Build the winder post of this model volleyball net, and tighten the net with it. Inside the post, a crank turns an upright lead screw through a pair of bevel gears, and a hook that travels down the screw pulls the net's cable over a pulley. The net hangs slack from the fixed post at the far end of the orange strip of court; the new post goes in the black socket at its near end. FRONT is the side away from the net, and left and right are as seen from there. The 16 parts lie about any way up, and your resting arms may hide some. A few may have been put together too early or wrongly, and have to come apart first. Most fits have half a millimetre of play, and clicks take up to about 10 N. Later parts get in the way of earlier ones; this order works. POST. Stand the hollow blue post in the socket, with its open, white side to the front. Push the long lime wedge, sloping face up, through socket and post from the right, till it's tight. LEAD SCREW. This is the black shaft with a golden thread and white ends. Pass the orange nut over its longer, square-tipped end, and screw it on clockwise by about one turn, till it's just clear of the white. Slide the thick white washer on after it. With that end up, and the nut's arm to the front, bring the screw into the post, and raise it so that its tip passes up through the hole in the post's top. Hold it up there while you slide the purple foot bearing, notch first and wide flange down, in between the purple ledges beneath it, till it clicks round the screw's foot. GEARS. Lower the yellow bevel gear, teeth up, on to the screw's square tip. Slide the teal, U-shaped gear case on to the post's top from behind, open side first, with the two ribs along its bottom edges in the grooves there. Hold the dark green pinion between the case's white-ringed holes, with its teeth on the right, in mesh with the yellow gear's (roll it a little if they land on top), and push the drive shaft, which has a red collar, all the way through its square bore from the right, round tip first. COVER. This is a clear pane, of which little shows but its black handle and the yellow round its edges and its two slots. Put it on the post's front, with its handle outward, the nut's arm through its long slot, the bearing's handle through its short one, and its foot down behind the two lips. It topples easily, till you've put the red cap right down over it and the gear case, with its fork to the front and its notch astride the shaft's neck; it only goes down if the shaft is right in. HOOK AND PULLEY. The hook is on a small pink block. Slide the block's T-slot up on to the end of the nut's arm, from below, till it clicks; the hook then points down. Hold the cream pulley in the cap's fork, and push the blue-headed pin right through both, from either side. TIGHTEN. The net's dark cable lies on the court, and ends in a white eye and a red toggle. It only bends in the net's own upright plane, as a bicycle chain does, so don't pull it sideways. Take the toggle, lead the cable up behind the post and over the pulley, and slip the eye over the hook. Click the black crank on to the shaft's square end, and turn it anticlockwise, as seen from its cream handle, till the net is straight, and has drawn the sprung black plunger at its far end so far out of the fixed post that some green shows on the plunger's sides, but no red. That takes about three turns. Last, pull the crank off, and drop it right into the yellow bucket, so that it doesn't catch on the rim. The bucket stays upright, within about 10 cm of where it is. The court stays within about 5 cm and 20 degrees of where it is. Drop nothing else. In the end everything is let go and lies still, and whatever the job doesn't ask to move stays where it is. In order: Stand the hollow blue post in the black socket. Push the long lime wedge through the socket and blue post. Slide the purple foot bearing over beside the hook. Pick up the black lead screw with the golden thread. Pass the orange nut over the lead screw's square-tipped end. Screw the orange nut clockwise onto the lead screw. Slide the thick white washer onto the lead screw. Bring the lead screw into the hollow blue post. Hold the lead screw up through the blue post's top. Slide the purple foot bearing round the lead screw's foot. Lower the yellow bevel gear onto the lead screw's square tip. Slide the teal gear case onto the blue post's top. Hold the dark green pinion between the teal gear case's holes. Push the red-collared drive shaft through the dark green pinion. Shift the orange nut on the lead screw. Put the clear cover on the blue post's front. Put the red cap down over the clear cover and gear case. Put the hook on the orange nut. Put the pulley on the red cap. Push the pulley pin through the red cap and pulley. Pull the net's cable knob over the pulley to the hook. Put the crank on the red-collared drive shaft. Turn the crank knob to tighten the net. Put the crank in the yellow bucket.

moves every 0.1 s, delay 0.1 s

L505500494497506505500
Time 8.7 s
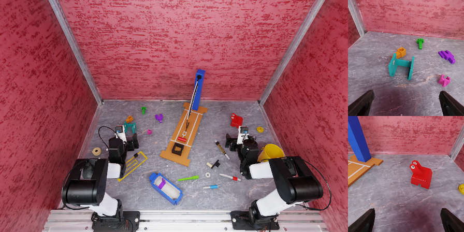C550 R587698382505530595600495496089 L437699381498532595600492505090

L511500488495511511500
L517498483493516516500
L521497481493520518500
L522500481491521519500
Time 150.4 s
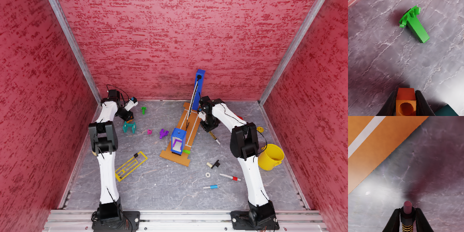C550 R555715400510599508587487548019 L433714426530588536578499437024

R487474472496513513490 L539449488
R487480473496514513490 L539459486
R486487474495515513490 L535472479
R485491475495515513490 L530480474497499500490
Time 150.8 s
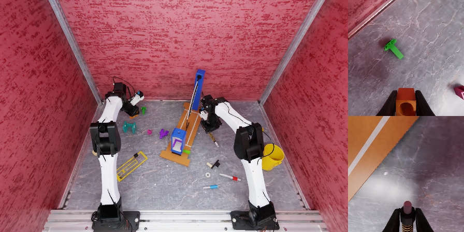C550 R552709394502600504592497540019 L445700423531587538576502435024

R485493476495515513490 L527481474497498500490
R483490478496515513490 L524477474
R482487481496515514490 L524474473502498500490
R481487481496515514490 L522474471503499499490
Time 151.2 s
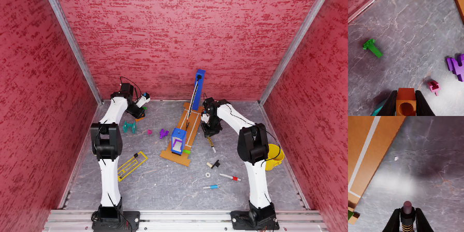C550 R550709386492600496596509527019 L455695413531589534576498435024

R481488480495515513490 L521474472504499499490
R481489478494515513490 L519475473504499498490
R481489479494514513490 L518477472503499498490
R480489478493514513490 L518478470503499498490
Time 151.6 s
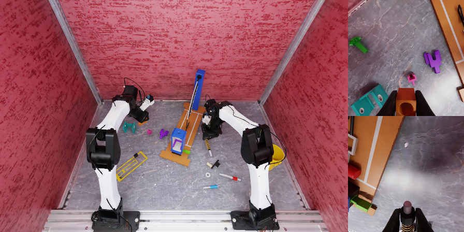C550 R546707379480598492597521512019 L462689402533588534576497435024

R480488478492514513490 L518478469503499498490
R480488478492513512490 L518479468503499498490
R480489477491513512490 L518479469503499498490
R481489477491513512490 L517480469503499498490
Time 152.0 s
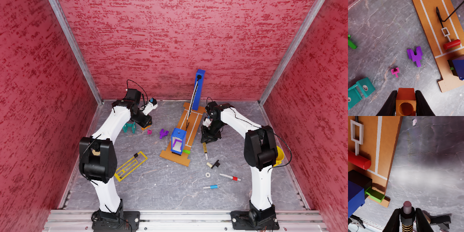C550 R542705373470594486595530498019 L469683390535587535575496434024

R481489477490513512490 L517480469503499498490
R481488477489513511490 L517481468503499498490
R481488477489512511490 L517481468502498498490
R481488476489512511490 L516481468502498498490
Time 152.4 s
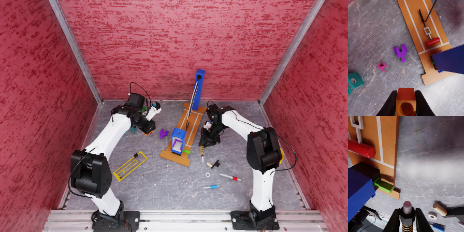C550 R538704366460590481591537483019 L475677377538585537574496433024

R482488476488512511490 L516482468501498498490
R482488476487512511490 L515484466500498498490
R482488477487511510490 L515485465
R482488476486511510490 L514486463499498499490
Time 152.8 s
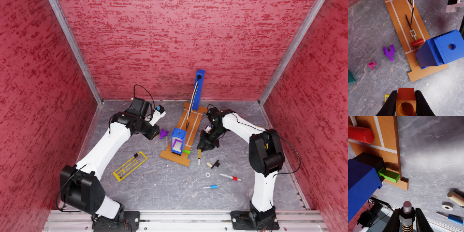C550 R534702360451583475585541469019 L481670366541582539574495433024

R482488476486510510490 L514486463
R482488475486510510490 L513487463499497499490
R483488475485510509490 L513487464499497499490
R483487475485510509490 L512488464498496499490
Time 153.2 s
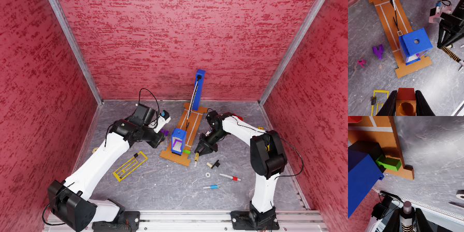C550 R530700353443576469579541455019 L488664354544581539572494431024

R483487476484509509490 L512487465498496500490
R483487476484509509490 L512487466498496500490
R483487476483509509490 L512487466499496500490
R484487475483508508490 L511484468500495499490
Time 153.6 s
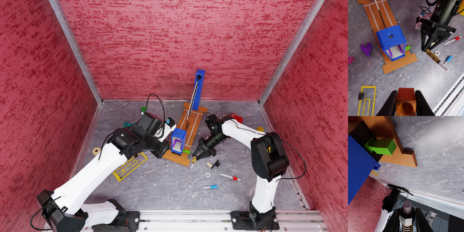C550 R527699346436568464573538443019 L494660340547580538571491430024

R484486475483508508490 L512481468501495499490
R484486476483507508490 L512479470501494499490
R485487475482507508490 L512477471502494498490
R484486474480507508490 L514483473502493498490
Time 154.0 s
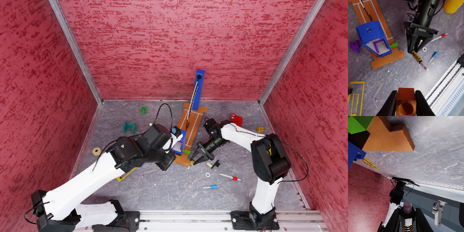C550 R522696339430557458566531431019 L501655325549579536569490429024

R484486473479507507490 L514491476502493498490
R486486476482506507490 L512495483502492498490
R486485477482506507490 L508501497502492499490
R487486479482505506490 L504506508502492500490
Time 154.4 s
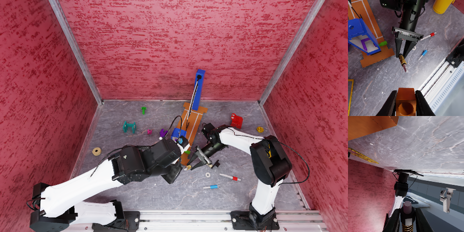C550 R519695333426548453562522424019 L506654316551578536569488429024

R487487480482504506490 L503510512503494500490
R490488484486503505490 L504508512503495500490
R492489485487503505490 L504502511503496499490
R494489487489503505490 L504495510504497498490
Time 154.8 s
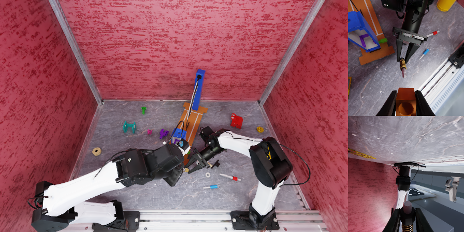C550 R516694328423540450558512420019 L506658316548579537571489431024

R494489486489502505490 L503495509503497499490
R494490487490502504490 L502496509503497499490
R494490487490501504490 L502496509503497499490
R494491486490501504490 L502497507503498500490
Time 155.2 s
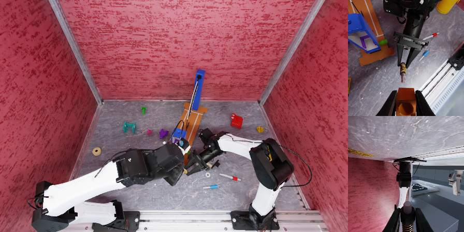C550 R514693325421534449556506418019 L507657317549578538572489432024

R495491489492501504490 L502498505
R497492491494501504490 L502499503
R498492495496500504490 L502499502
R499493495497500503490 L502499501
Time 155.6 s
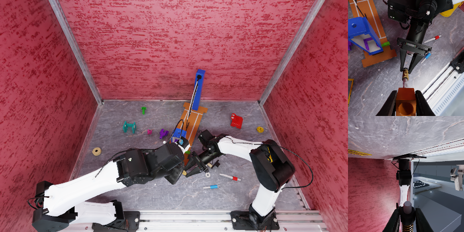C550 R513692324420531448555502417019 L507657318548578541573490433024

R500494494497500503490 L501498500
R500494495497500503490 L501497500
R500495495498500502490 L501497500
R500496496 L500498500
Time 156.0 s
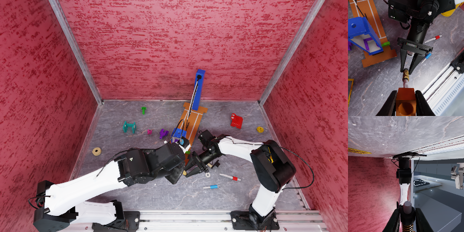C550 R513691323420529448555502416019 L507657319548578541573490433024

R500498498
hold
hold
hold
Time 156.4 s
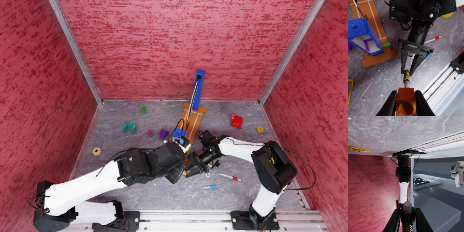C550 R513690322419528448555502416019 L507656319548577541573490433024

hold
L501499499499500501490
L502499498498500503490
L502499498498500503490
L500502497498500503490
L497505496498500503490
L496505496498500503490
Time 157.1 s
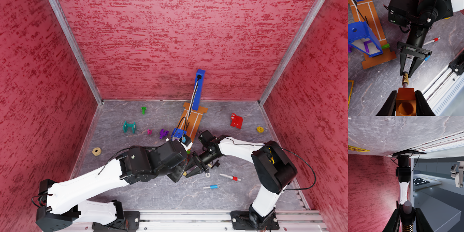C550 R513690322419528448555502416019 L509655319548578541573490433024

L497504497498500503490
L497504496
L498503497
L498502498
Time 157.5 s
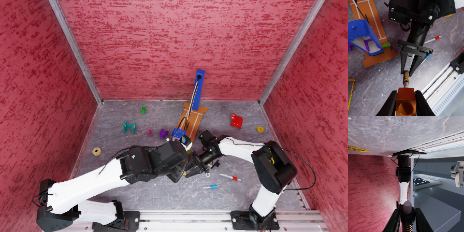C550 R513690322419528448555502416019 L508656319546579540574491433024

hold
hold
hold
hold
